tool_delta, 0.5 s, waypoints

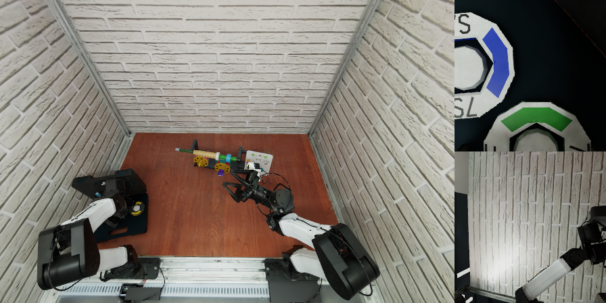R 10 586 349, -89 -29 35, -29 96 5, 92. L -482 846 328, -40 90 19, 46 2 89, 77. Camera 881, 0 78 63, 100 0 0

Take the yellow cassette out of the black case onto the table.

R500500500500500500501 L485520449505503483499
